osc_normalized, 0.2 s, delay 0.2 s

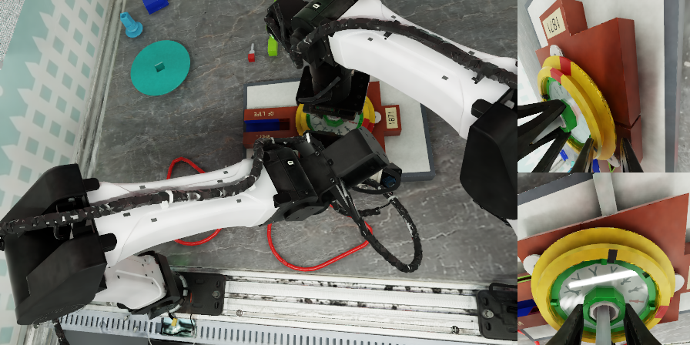R 313 16 88, 0 -1 -100, -21 -98 1, 37. L 247 28 80, 62 -7 -78, -77 16 -62, 21. Camera -1 3 712, 31 21 -93, 7 -98 -20

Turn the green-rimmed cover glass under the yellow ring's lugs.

[0.000, 0.000, 0.000, 0.000, 0.000, 0.000, 1.00, -0.007, 0.004, -0.003, -0.005, 0.013, -0.006, 1.00]
